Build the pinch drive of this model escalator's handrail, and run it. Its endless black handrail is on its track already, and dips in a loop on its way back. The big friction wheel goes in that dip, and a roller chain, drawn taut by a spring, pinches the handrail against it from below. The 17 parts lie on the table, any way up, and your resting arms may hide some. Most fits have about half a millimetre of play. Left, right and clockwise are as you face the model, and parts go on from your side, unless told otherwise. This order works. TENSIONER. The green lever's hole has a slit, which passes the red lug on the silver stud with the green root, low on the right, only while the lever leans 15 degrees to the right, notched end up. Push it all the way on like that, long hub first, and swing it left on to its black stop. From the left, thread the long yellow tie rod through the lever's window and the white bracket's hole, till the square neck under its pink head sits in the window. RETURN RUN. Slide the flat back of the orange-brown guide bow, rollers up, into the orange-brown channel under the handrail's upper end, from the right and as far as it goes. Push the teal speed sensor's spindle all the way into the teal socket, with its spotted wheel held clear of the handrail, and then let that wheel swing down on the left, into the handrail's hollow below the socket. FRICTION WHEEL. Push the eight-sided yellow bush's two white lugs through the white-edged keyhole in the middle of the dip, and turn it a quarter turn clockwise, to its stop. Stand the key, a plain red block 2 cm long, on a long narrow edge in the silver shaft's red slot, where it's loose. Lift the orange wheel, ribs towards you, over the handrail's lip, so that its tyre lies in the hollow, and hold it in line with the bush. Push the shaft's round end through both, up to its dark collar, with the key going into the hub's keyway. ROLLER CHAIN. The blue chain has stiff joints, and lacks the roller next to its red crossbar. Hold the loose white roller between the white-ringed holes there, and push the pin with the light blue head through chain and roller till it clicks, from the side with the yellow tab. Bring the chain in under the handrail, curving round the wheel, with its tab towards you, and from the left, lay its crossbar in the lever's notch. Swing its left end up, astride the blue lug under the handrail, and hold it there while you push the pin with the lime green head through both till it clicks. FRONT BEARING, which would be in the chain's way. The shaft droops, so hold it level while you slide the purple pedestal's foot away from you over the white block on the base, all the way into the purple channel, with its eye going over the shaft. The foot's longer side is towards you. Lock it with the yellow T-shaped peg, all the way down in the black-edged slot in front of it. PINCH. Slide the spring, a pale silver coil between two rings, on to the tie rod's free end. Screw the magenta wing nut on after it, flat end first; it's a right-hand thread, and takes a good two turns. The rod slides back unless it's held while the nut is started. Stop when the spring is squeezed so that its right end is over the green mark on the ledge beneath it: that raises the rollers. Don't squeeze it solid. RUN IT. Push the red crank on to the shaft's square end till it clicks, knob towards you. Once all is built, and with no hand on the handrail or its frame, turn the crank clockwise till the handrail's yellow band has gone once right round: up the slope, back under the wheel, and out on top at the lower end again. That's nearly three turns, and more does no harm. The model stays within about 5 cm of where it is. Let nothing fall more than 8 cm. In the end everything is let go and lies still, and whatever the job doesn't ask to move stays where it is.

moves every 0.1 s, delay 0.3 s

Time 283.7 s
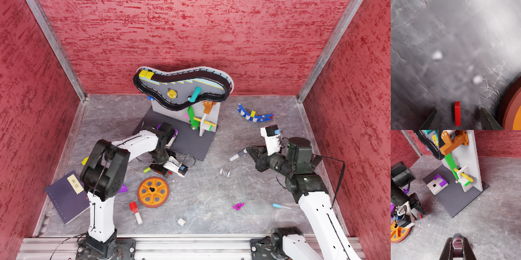C556 R550682355441541570581527552009 L476739355524596485450500414044

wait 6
R495507509505498494492 L500486501
R490514518510495487492 L500473502
R488519523513495484492 L499458503500499500496
R490517526515496482492 L497447506502498500496
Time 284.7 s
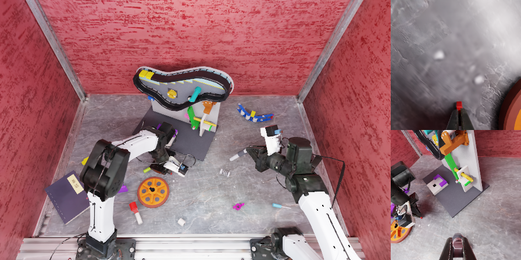C556 R550682355441541570581527552009 L476739355525596486451500413005

R494512523515498484492 L495446505502497500496
R493505523518498485492 L488447507503493500496
R492507522518498484492 L480450511504489501496
R492508520516498485492 L476455513504487501496
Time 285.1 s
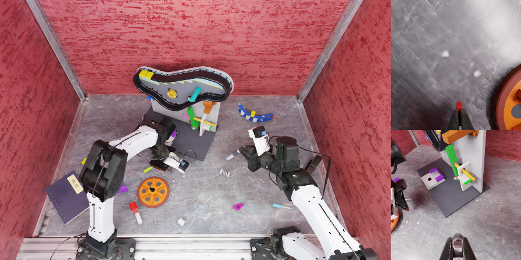C556 R545689360442543569580512559009 L477731356524596485451499413005

R491510520516498484492 L472456516505484501496
R490509520518498484492 L471457518506482501496
R491507517516498486492 L474463515506484502496
R490508515517498485492 L472462515506483502496
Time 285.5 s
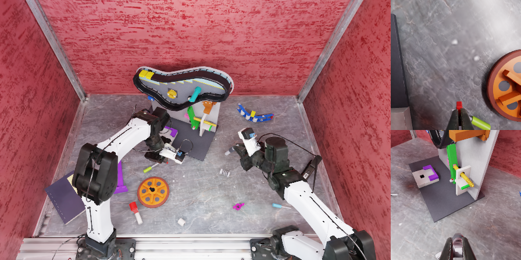C556 R540694364445542572577493563009 L472720360526596489459501409005

R489506515518499484492 L471460515507482502496
R490505513516499486492 L473463514507484501496
R490506512517500486492 L470461513508483501496
R490506511519500485492 L469459512508482501496
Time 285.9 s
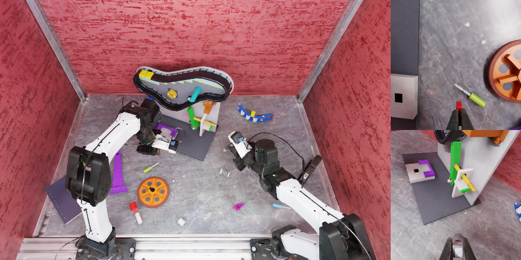C556 R536699367447540575572474564009 L465712364526597496475503403005

R491505509516500487492 L473463510507484502496
R489505508518500485492 L471461509507482502496
R487502508520500484492 L469460507507480502496
R482503504522500482492 L467459505507476503496
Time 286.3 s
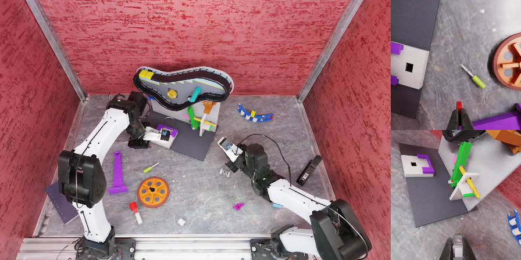C556 R531703368449537578565458563009 L457706367525597502489505401005

R482503502523501481492 L468457504507475503496
R482498501525502481492 L477461500506475503496
R483495502525503481492 L483465498505475503496
R481491501526504481492 L492473496503474504496
